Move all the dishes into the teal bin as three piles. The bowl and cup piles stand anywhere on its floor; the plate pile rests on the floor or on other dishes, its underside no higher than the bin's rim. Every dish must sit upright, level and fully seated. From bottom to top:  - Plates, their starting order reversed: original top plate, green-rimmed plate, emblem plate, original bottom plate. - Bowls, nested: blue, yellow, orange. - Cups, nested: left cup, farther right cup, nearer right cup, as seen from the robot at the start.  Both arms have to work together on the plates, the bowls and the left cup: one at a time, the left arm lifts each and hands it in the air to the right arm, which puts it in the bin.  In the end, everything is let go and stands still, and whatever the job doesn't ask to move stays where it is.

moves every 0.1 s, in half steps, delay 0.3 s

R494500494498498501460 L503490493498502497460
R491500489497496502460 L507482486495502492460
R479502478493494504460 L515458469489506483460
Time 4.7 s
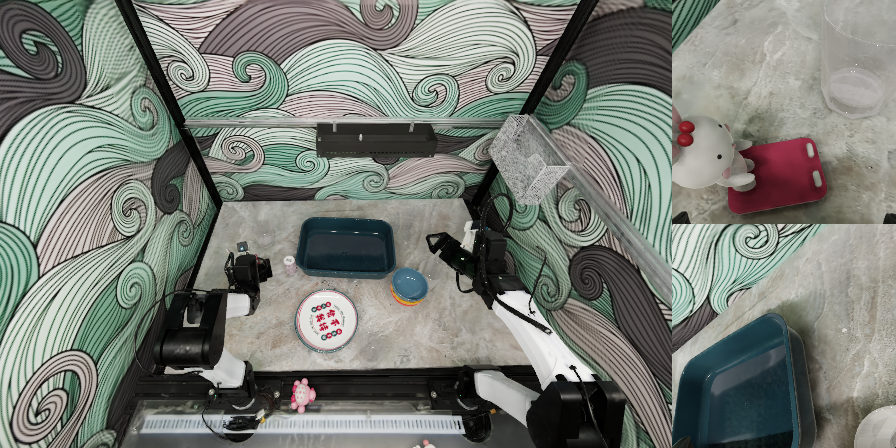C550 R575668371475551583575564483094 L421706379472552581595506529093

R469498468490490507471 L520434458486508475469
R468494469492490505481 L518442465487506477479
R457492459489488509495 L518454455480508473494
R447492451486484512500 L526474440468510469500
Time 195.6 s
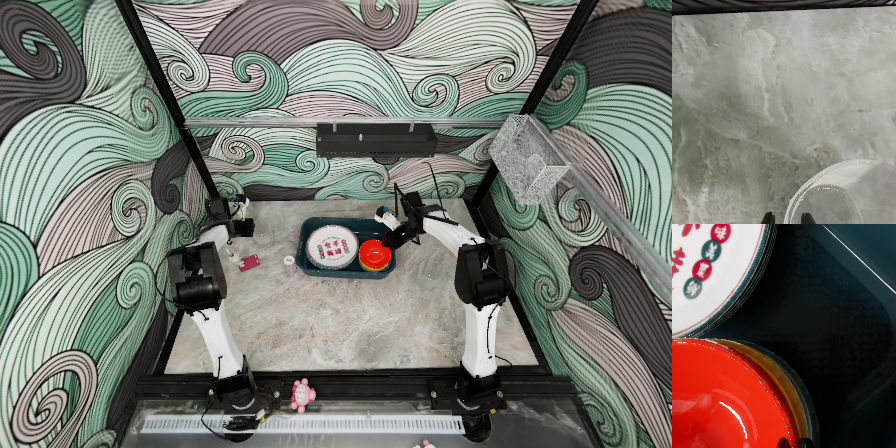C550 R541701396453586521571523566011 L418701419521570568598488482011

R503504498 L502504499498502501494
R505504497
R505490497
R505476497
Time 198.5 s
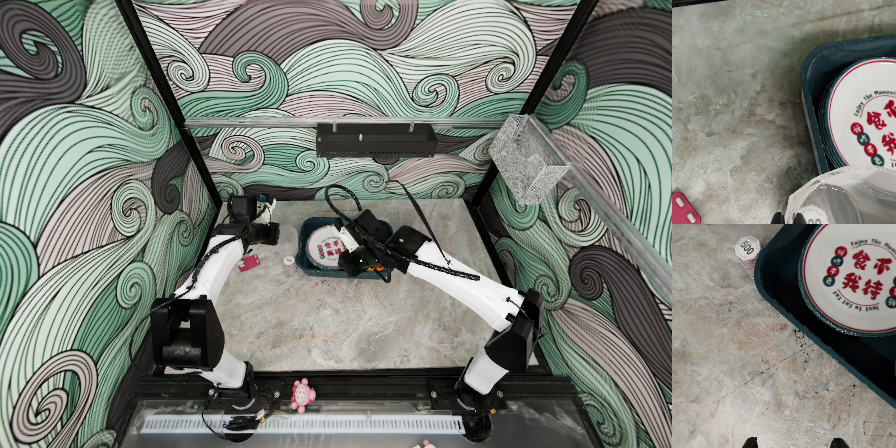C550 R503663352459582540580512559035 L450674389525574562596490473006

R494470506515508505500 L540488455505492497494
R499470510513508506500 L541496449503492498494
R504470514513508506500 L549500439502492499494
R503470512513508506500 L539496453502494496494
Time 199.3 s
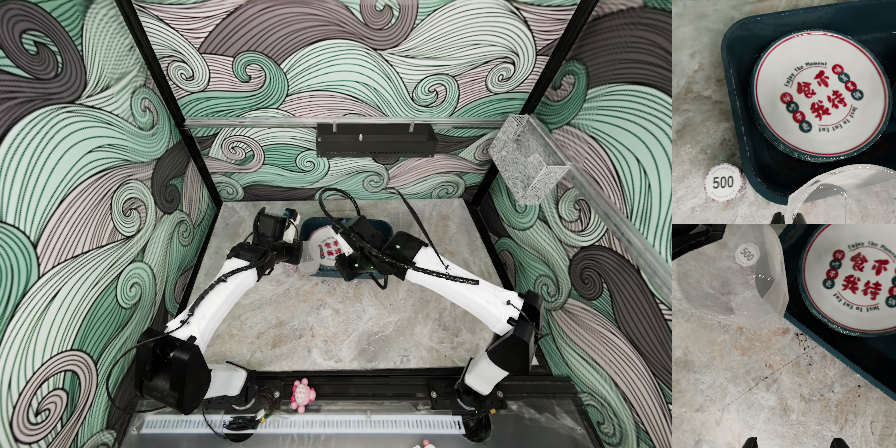C550 R502662351460581544583511555035 L468672373528573562594490468006

R499494503 L521502462499488498494
L511504469499488498494
L507506471500488500494
L509504473500490500494
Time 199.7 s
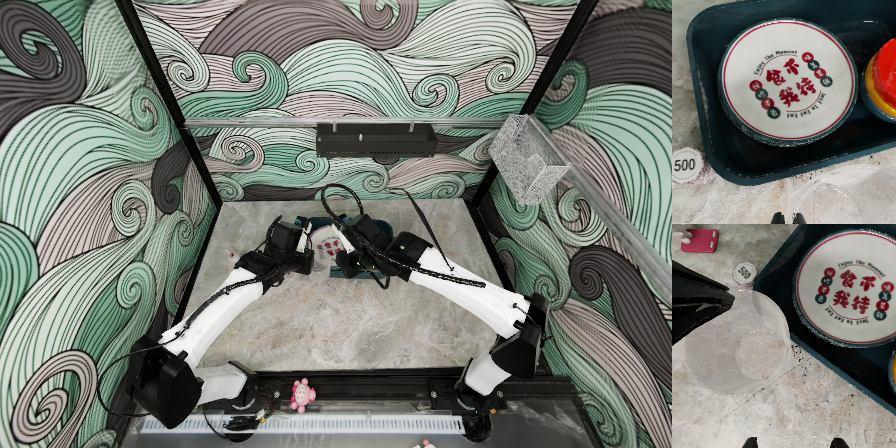C550 R502659352460577549584509554035 L477672365529573561594491466006

L505504478500490500494
L499504484502490499494
L497502485502490499494
L497502485502490499494
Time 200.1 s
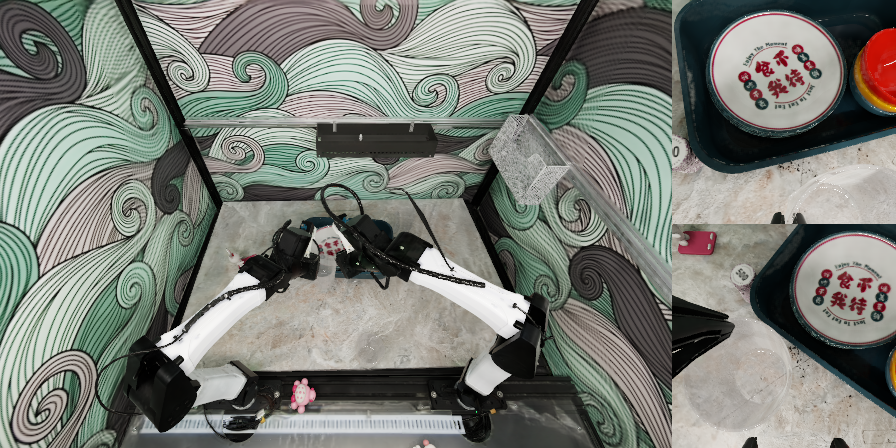C550 R502659353461577550584509553035 L480672361528574561594491467006

L502502484502492499494
L500502486502492499494
L496502491502492499494
L490502495502490499494
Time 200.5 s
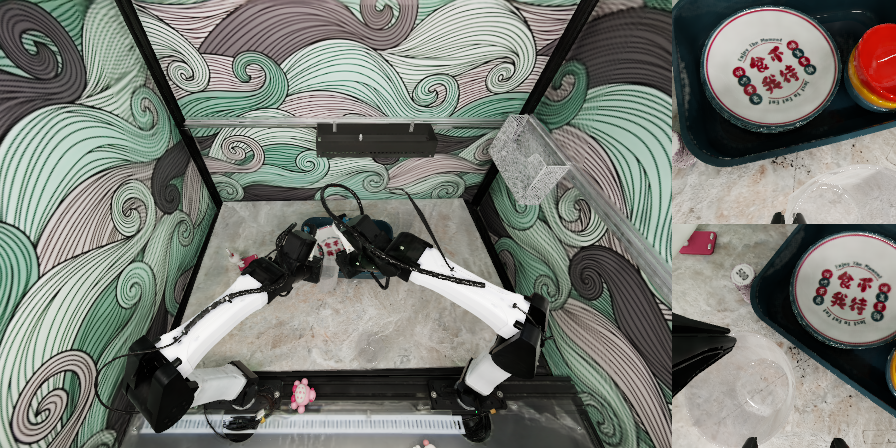C550 R502659353460577550584509553035 L482672359528574561594491468006

L488502496502490499494
L488502496502492499494
L488502496502492499494
L491500497502494499494
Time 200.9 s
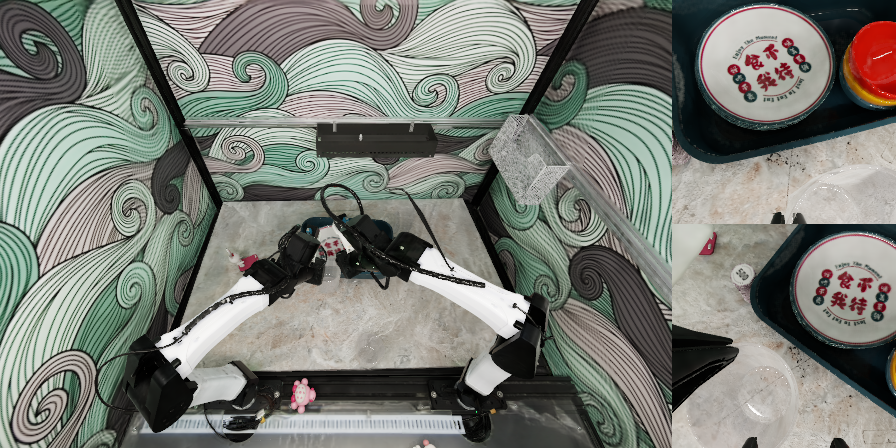C550 R502659353460577550584509553035 L484672358528574561594491468006

L494500499
hold
hold
hold
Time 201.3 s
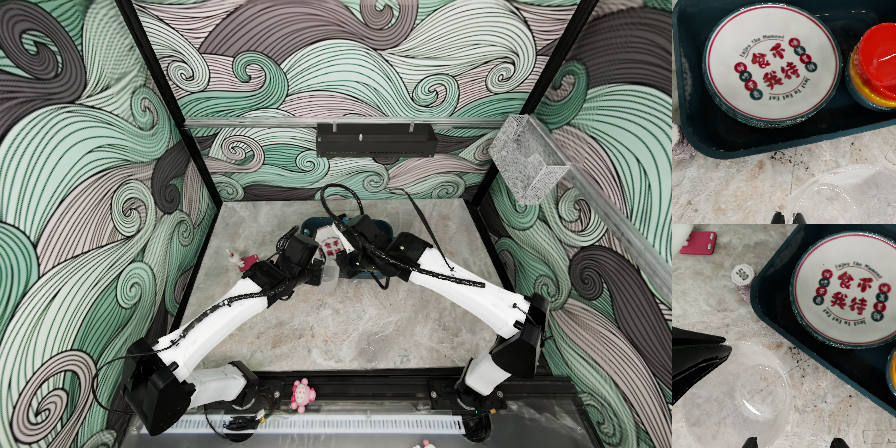C550 R502659353460577550584509553035 L482672357526574562595491471006

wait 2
R493514504
R487526509499500503500
R481540515
R478552517
R478552517497498502500
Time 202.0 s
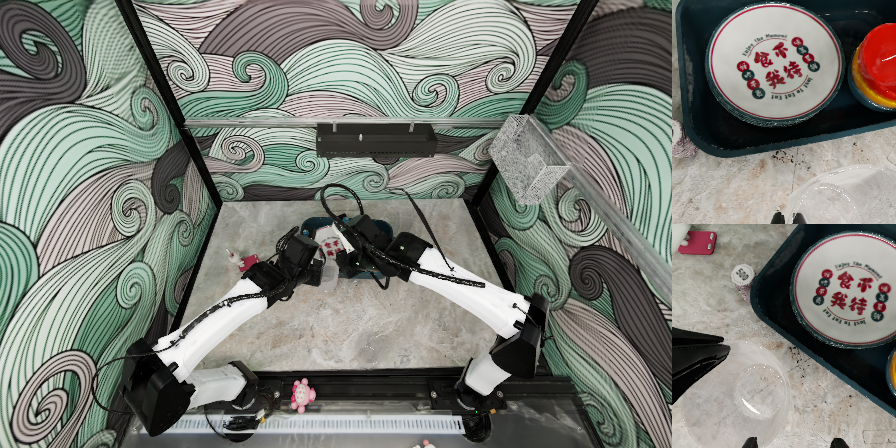C550 R502659353460577550584509553035 L482673357525574563596491472006

R479544516
R484528513
R489524512
R492524513
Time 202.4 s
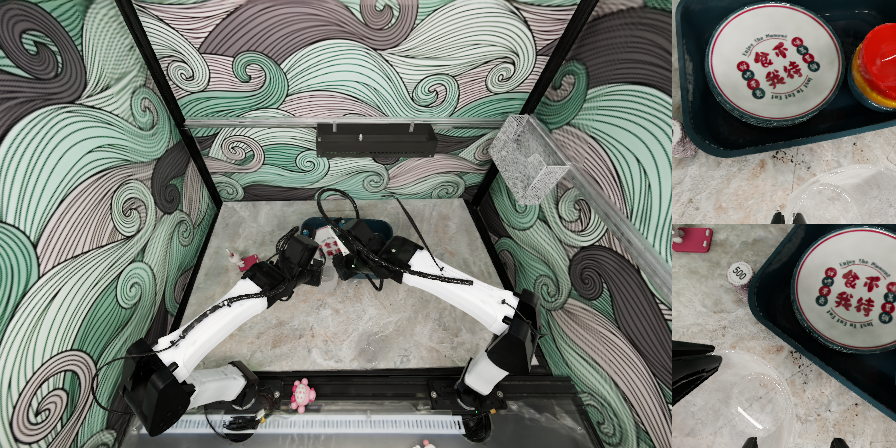C550 R500664354461577550584509553035 L482673357525574563596491472006

R492528513
R495528510
R495528510
R495528510
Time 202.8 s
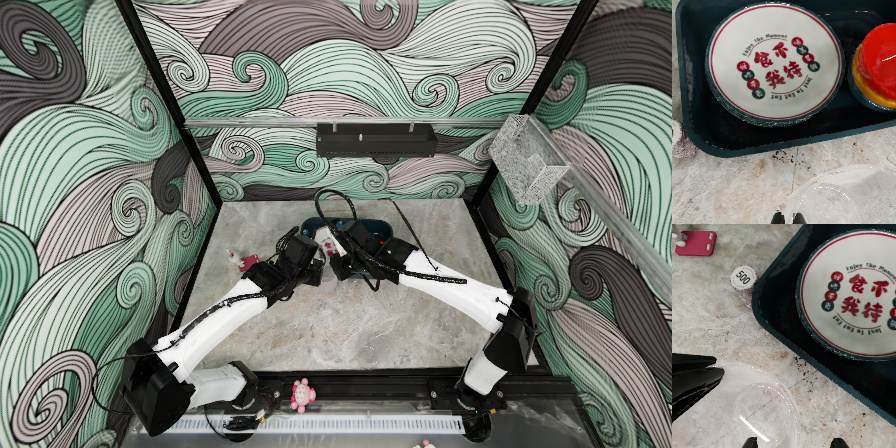C550 R498666356459576550584510554035 L482673357525574563596491472006

R495528510
R497526509
R499522506
R501516504
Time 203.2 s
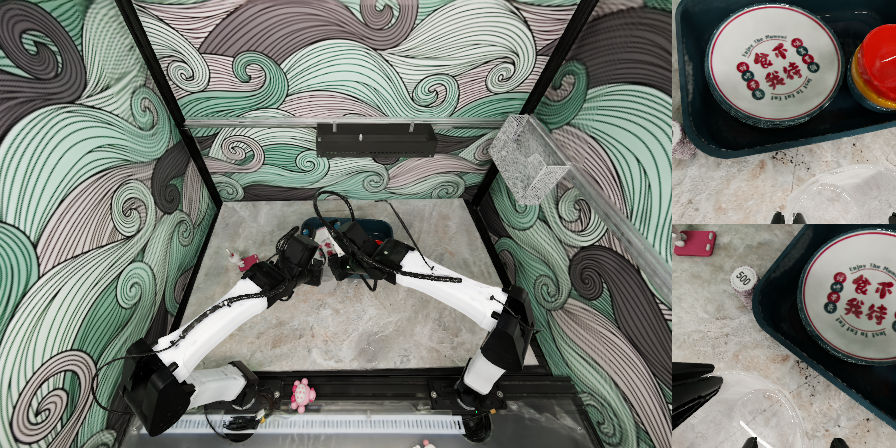C550 R496668357459576550584510554035 L482673357526574563595491472006

R501516504
R502516503
R502516503
R502516503
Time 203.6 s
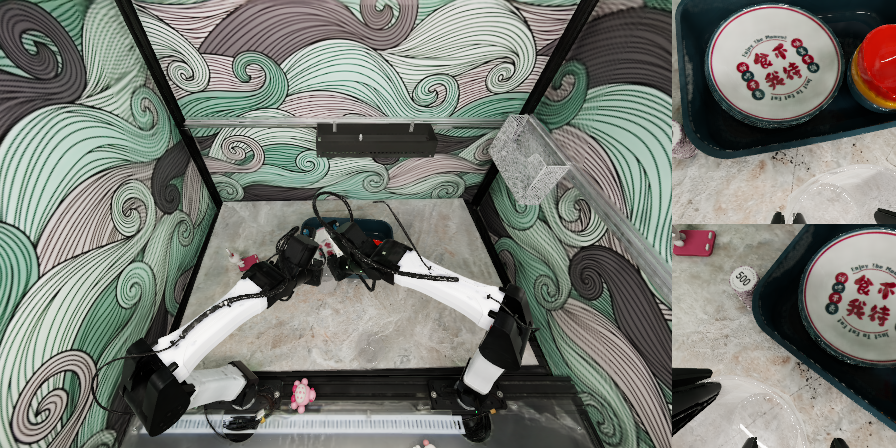C550 R496669357459576550584510554035 L482673357526574563595491472006

R502510503
R502504503
hold
hold
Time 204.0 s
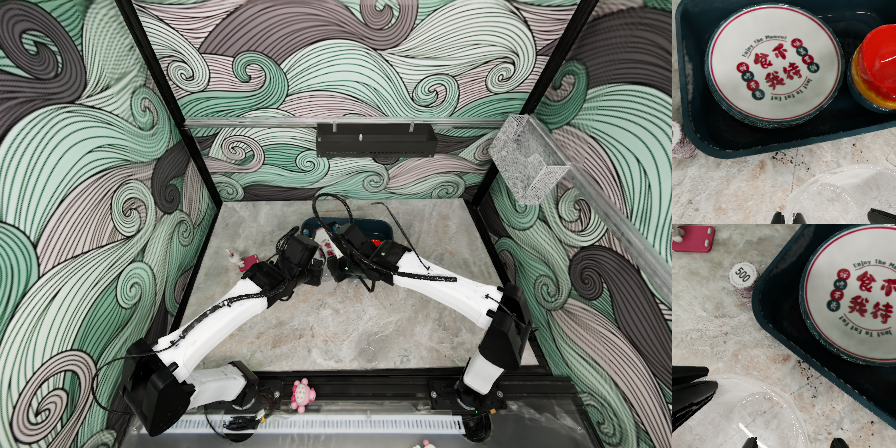C550 R496671357459577549583511554035 L482673357526574563595491472006

hold
hold
R500500500501500502465
R500500500501500502465
R500498500501500502486
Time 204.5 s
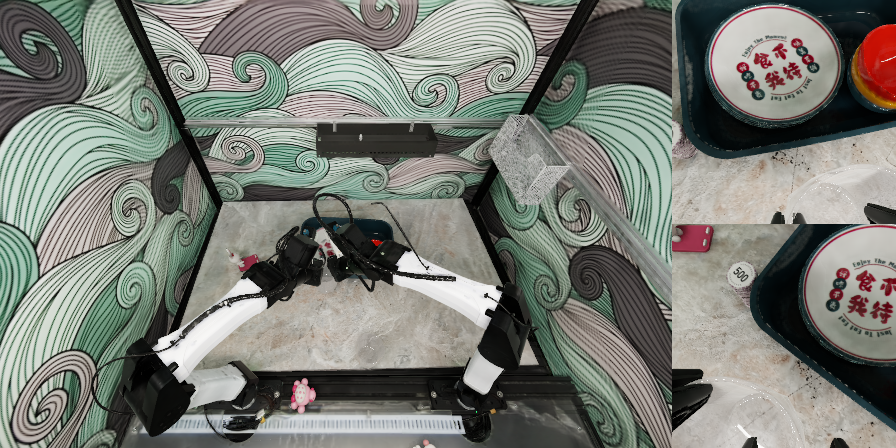C550 R496672357459577549584511554035 L482673357526574563595491472006

R498494494500498500495
R498494494500498500495
R498494494500498500495
R499494496
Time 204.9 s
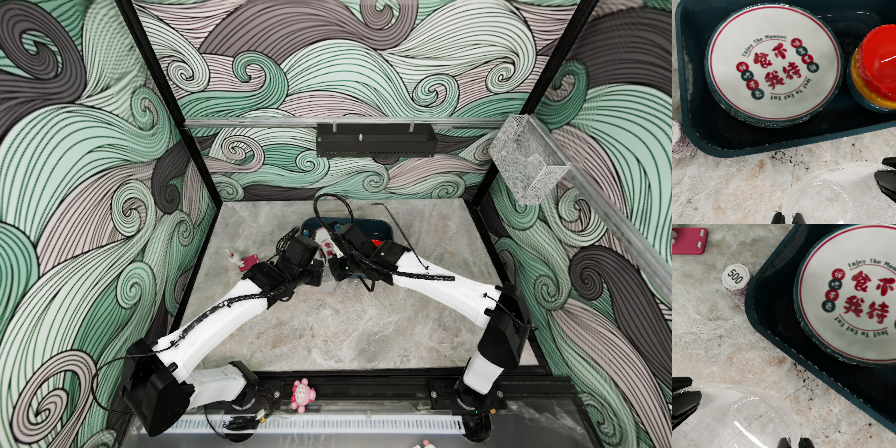C550 R496672358459577550584511552006 L482673357526573563596491472006

R501494497
R501494497
R501496497
R501496497
R502494499
R501496497
R501496497
R501496497
R502496499
R502496499
R501496497
R499496498
R500496500
R500496500
hold
R497496499
hold
R498496501
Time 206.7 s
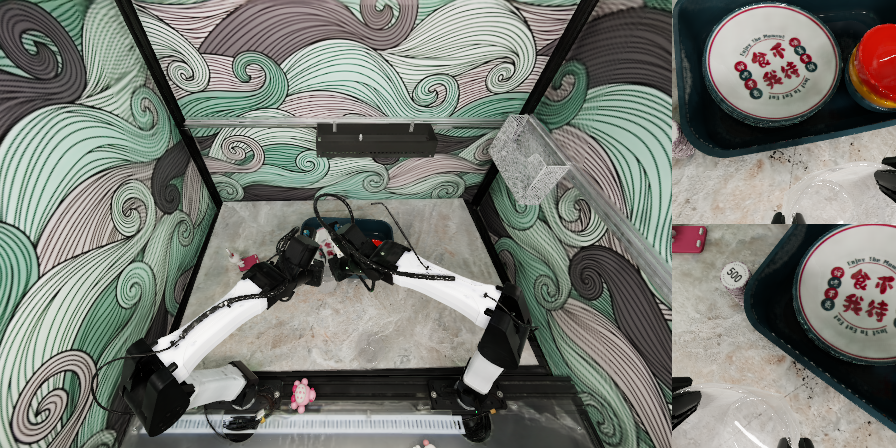C550 R497672358460577549585510552006 L482673357526573563595490471006

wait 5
L498500501500500500524
L498500501500500500524
L498502501500498500518
R500494507502506503495
R501494509505506504495 L496502501496494498500
R501494509504508502495 L496502501496494498500
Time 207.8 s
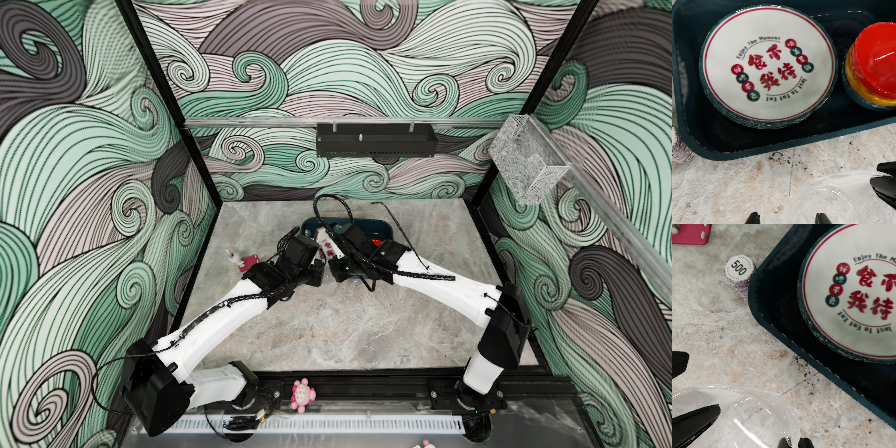C550 R496673357459578547583510555006 L483672357527573562595492469028

R500494507502506503495 L493490493496494498500
R500498507502506503495 L490476485
R500498507 L474458471
R499500506 L458444458
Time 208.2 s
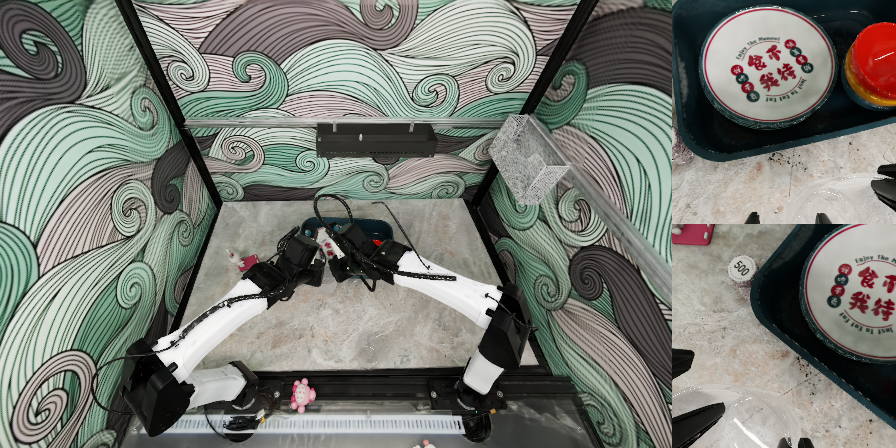C550 R496672357458578547583511555006 L483672357527573563595491469028

R502502503 L453446454
R506504506 L434466457
R509506511 L418494463493498504500
R513506513 L405514464493500507500
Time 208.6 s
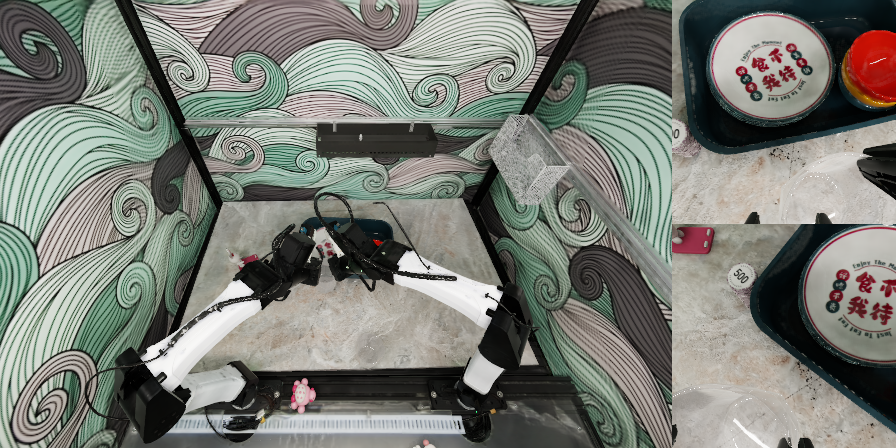C550 R496671358458577549583511554006 L481667355527573563595490470028

R511506510 L430524467493504507500
R519506521498500497495 L434534469490506507500
R525506531 L435536473488506503500
R529508541498500497495 L418540477487502502500
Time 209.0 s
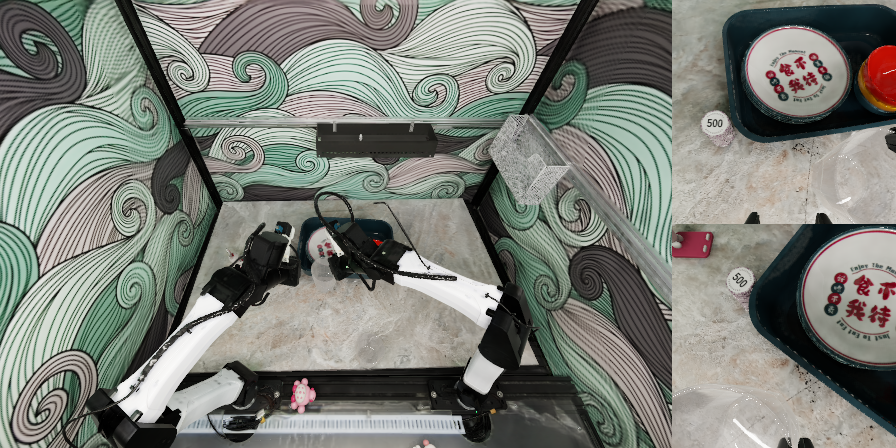C550 R496671358458576550584512553006 L469659351526570567596488474028

R521506532 L441532476489504502500
R525506541495498496495 L453538483489502498500
R529508552495498496495 L453546490487498494500
R537516564494498494495 L441552498486492493500
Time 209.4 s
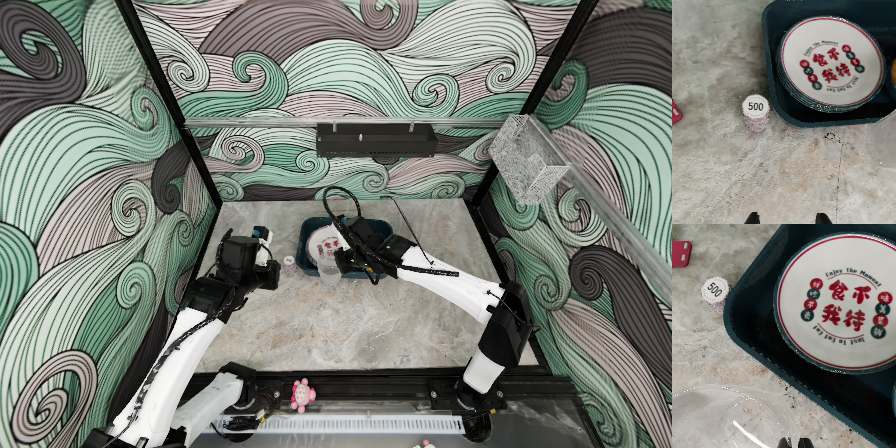C550 R501671364461576552586511549006 L454661349522571567597488480028

R545530569492500491495 L454544499488492493500
R544540567488498489495 L478536500490498492500
R539538563486496490495 L491532501493502493500
R540534565487496492495 L496526501494502494500
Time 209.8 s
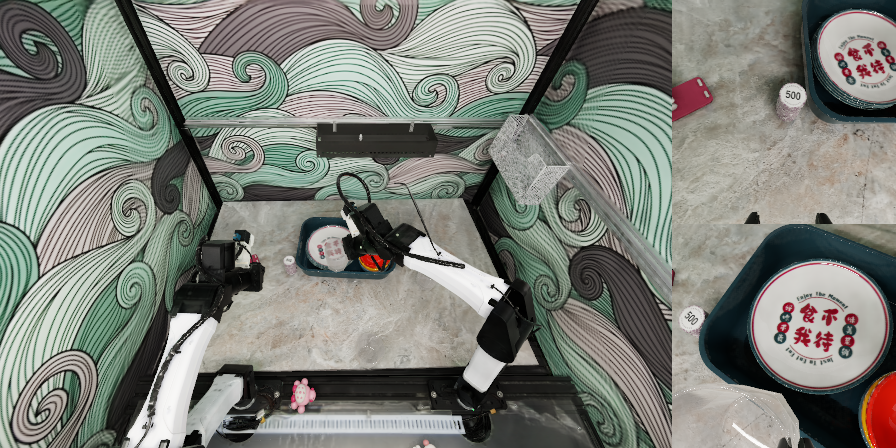C550 R507667374462574556588511546006 L443665349518573566598486489028

R542532564487496492495 L500520500
R542534561487494492495 L504514499
R542536561486494493495 L504514499
R543540563486496493495 L504514499
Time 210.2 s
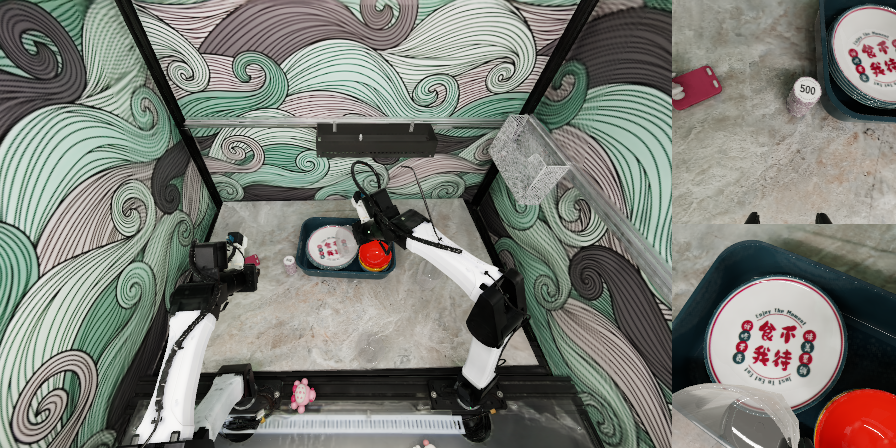C550 R515667386466575557591510541006 L440668349518574565598483492028

R542540561486496493495 L504514499
R542542561486496493495 L502512499
R542542556484496494495 L502510499
R537542550485494495495
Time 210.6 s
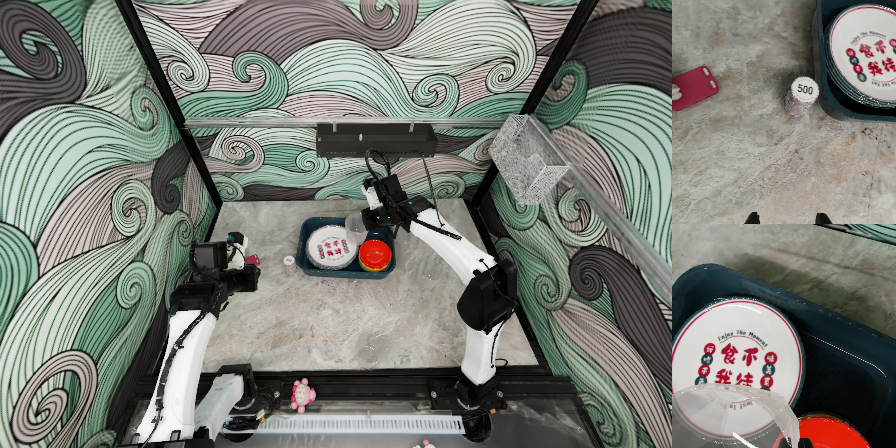C550 R523667397469576558592509538006 L440668349519574565598482491028

R526544533483494497495
R519546521483492497495
R514546517483492497495
R511546517483492497495
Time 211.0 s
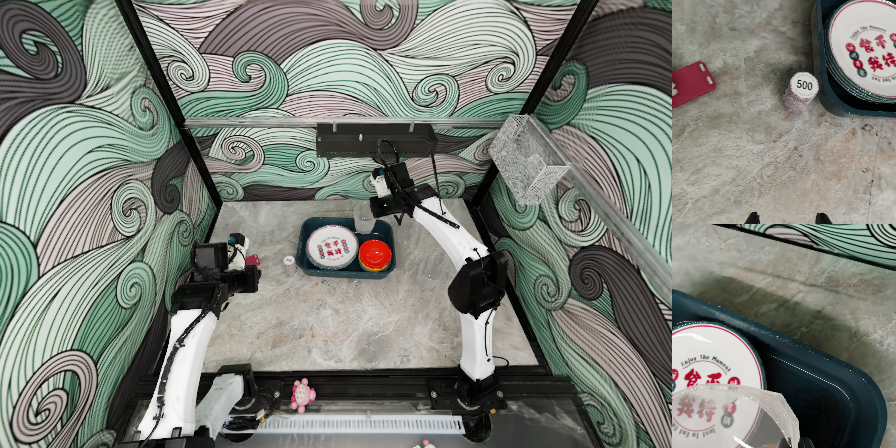C550 R531667410472576559594508534006 L440670349520575563598482490028

R512546514483492497495
R511548510483494497495
R510548505483494497495
R507552503484494498495
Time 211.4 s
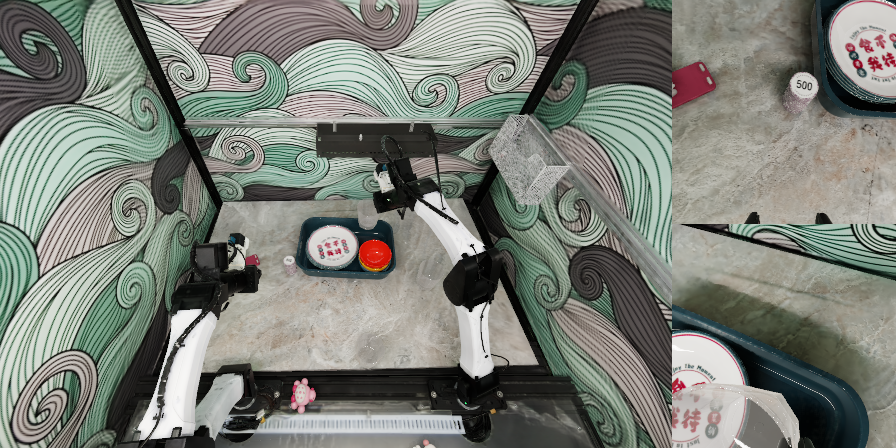C550 R534667415473577558594507534006 L440670349520575563598482490028

R504554502486492497495
R504558502486492497495
R501558502487492499495
R498558501486492500495
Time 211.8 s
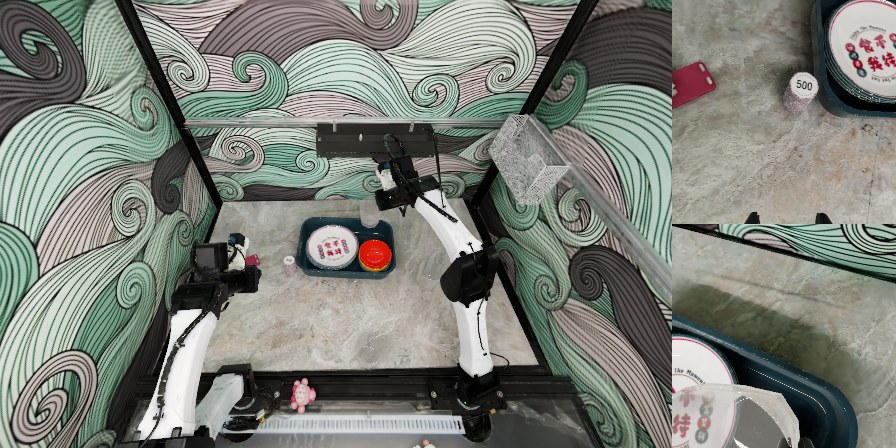C550 R536667417474577558594507533006 L440670349520575563598482490028

R497556499486492500495
R496554498486492500495
R494552499487492499495
R496552498487492499495
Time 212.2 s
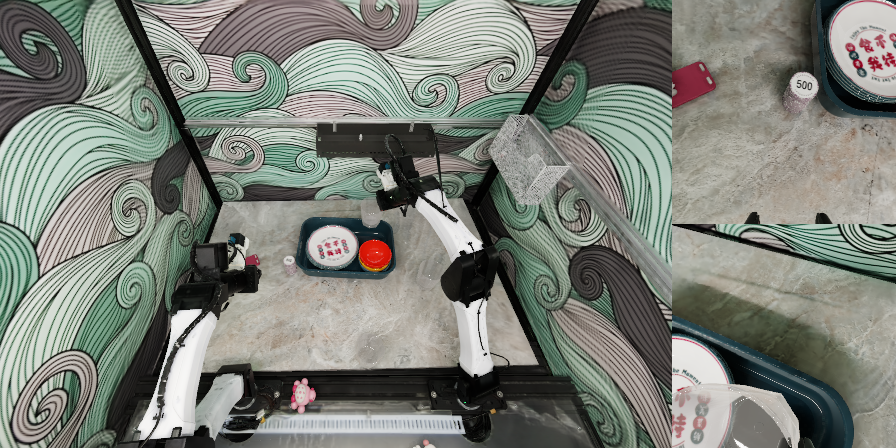C550 R537668417474578558594507533006 L440670349520575563598482490028

R497546499487494499495
R499532496490496499495
R499514496
R498496494
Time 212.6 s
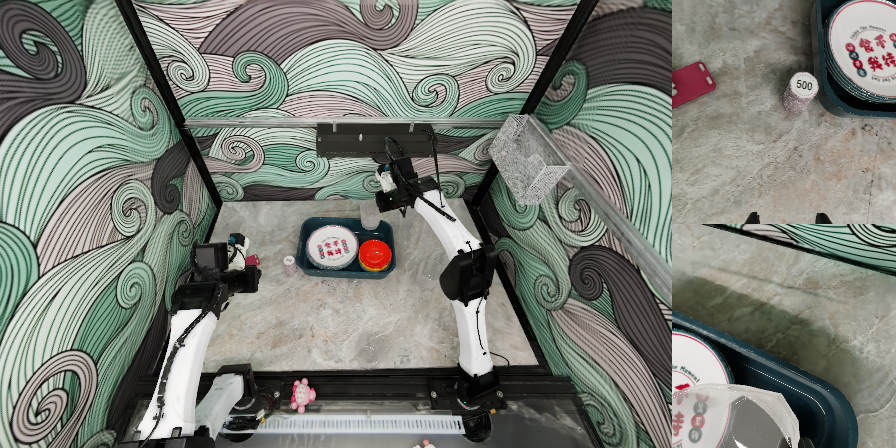C550 R537672418473579555594508534006 L440670349520575563598482490028

R499490496
R499490498
R499490498
R500490500
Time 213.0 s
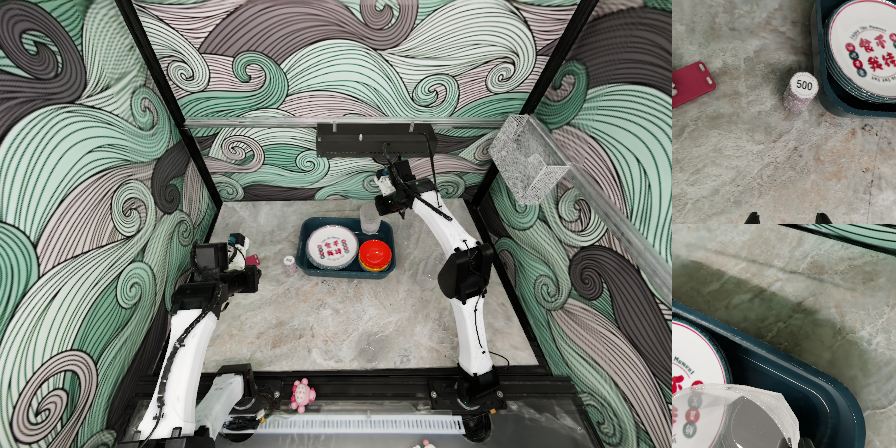C550 R537676417473581551593509535006 L440670349520575563598482490028

R500488500
R500488500
R500490500
R500492500
R500494500
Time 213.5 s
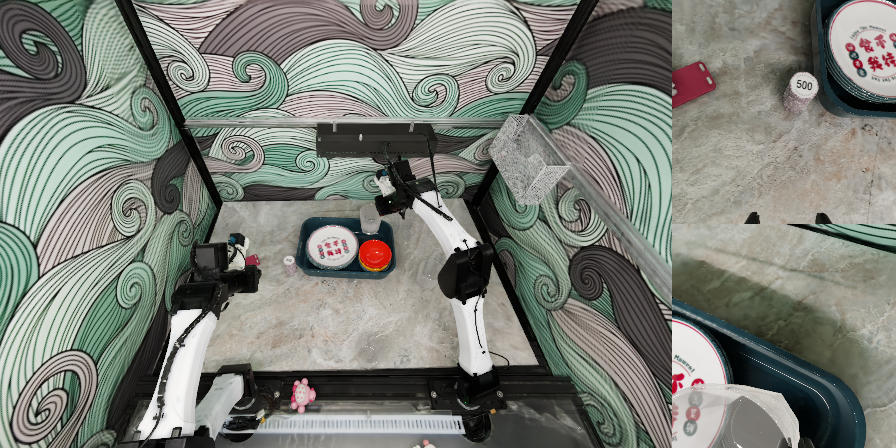C550 R537676417473582551593509535006 L440670349520575563598482490028

R500494500
R500494500
R500494500
R501494502
R501494502
R501494502
R500498500
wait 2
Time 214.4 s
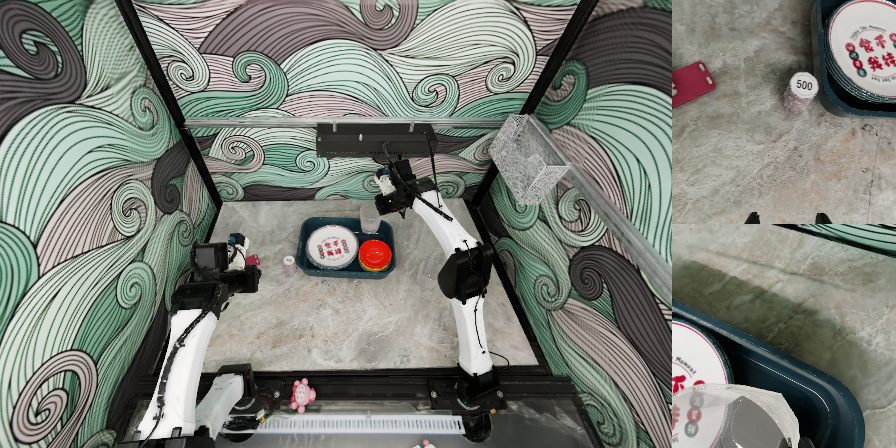C550 R537675417473581552593509535006 L440670349520575563598482490028

hold
R502518499
R503532498
R503560498
R501572502
R498544508508500502495
R495534515512500504495
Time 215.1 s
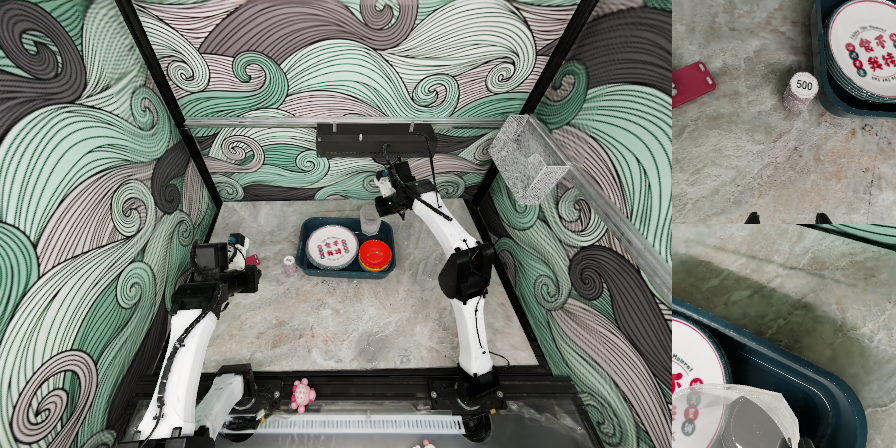C550 R537679416473582550593509535006 L440670349520575563598482490028

R494522516514500503496
R496526512511500502495
R498522511509500503495
R499518510508502502495
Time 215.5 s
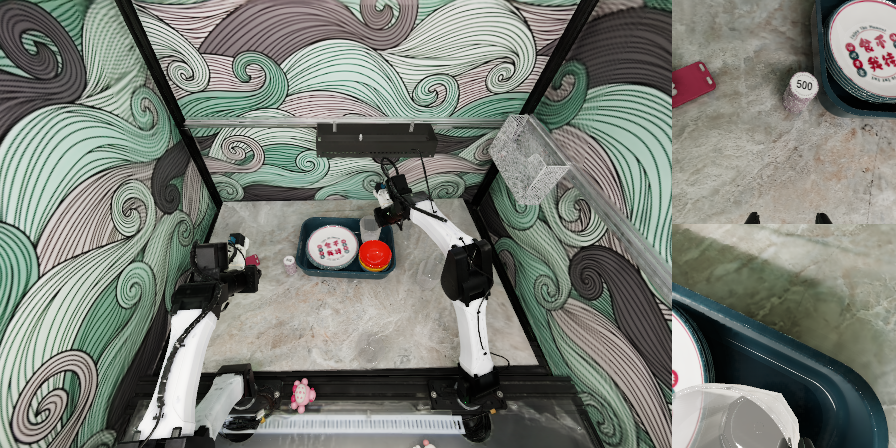C550 R537690415474584548593509535006 L440670349520575563598482490028

R498516508508500502495
R497514507508500502495
R501516504506500501495
R501510504
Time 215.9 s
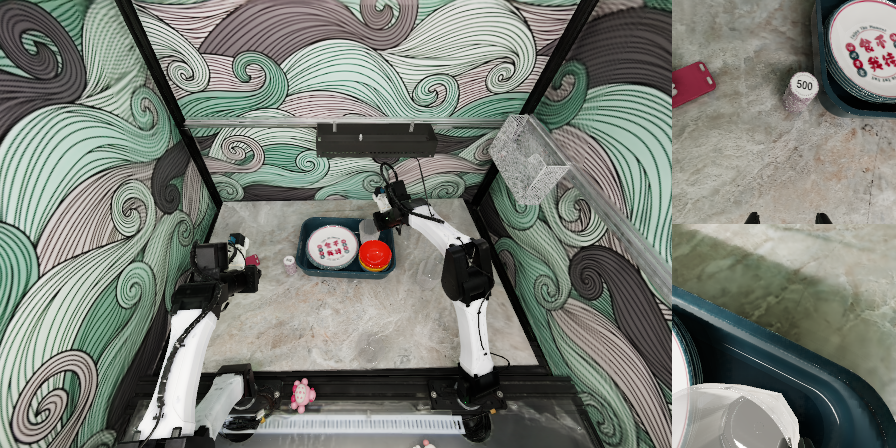C550 R537695416473583550593509535006 L440670349520575563598482490028

R501508504
R499514503
R500520500
R500514500
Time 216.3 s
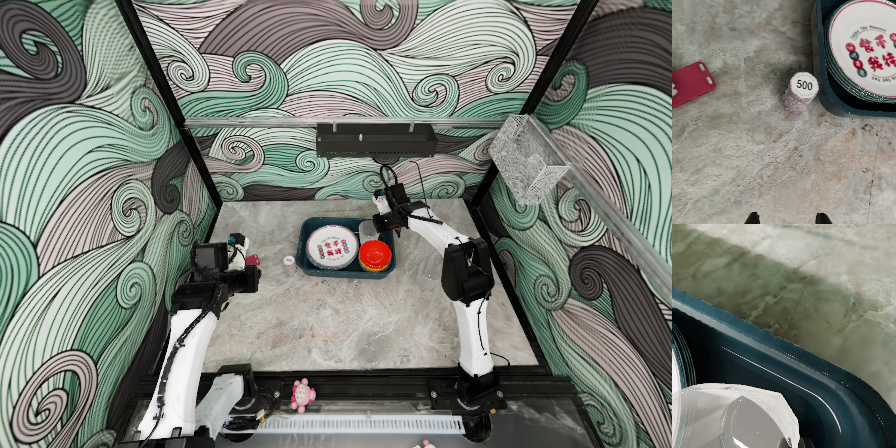C550 R537698416473582551593509535006 L440670349520575563598482490028

R501508502
R501506502
R502508499
R500508500
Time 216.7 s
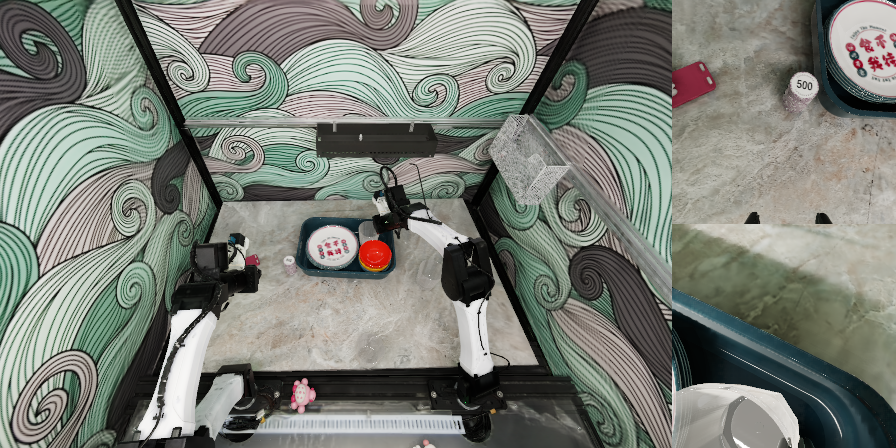C550 R537699416473582551593509535006 L440670349520575563598482490028

R502508499
R502506499
R502506496
R501506497
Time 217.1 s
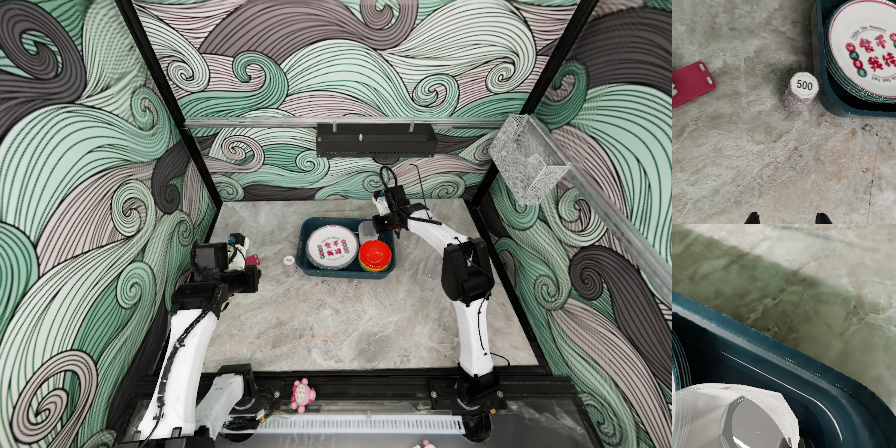C550 R537699417473581552593509535006 L440670349520575563598482490028

R501506497
R501506497
R502506496
R501506497
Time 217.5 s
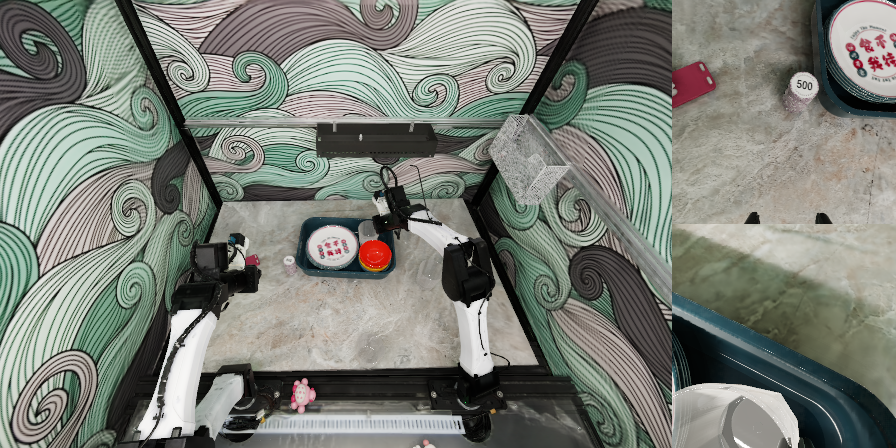C550 R537699417472580553593509536006 L440670349520575563598482490028

R501506497
R501506497
R503506498
R503506498
R501504497
R501506497
R501506497
R503504498
R501504497
R501504497
R501504497
R502504499
R502504499499502498516
R501504497499502498515
R502504499500500500512
hold
R499494506
R496492505
R496478505
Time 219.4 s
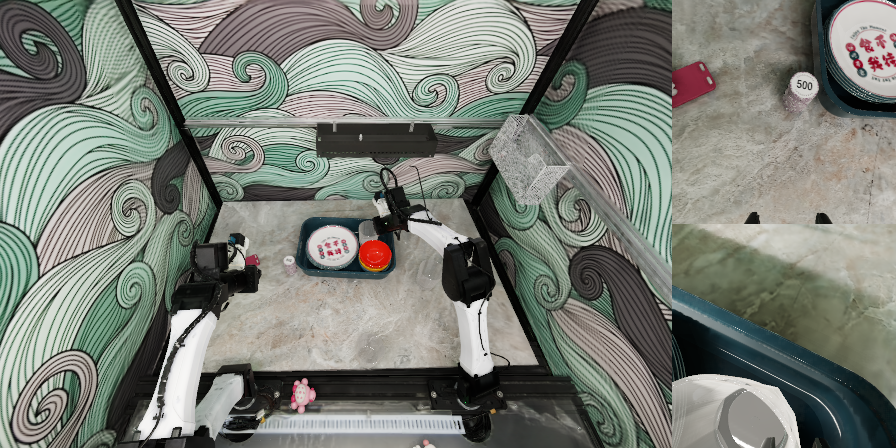C550 R538701416474582551593508535019 L440670349520575563598482490028

R498464504
R503426498
R509388492
R527390473507496503500
R548408452508494505500
R564440437508492505500
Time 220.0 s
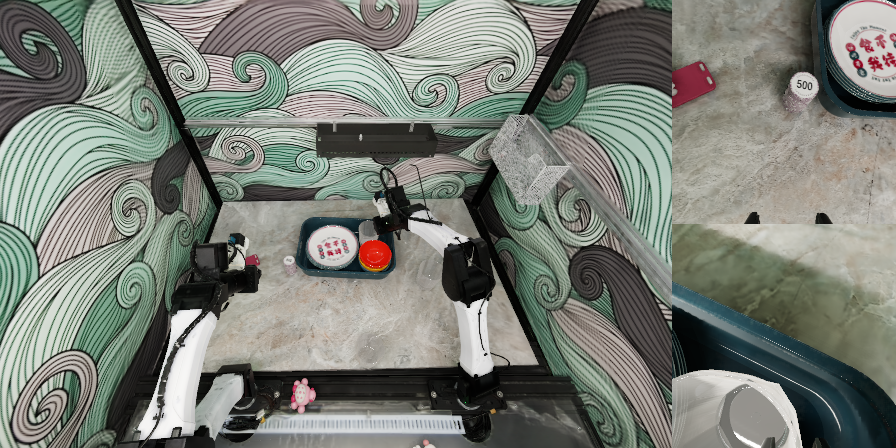C550 R538699416474582550593508535019 L440670349520575563598482490028

R546472453503492505500
R539486460506488506515
R536490460509486506515
R548488445510484508508
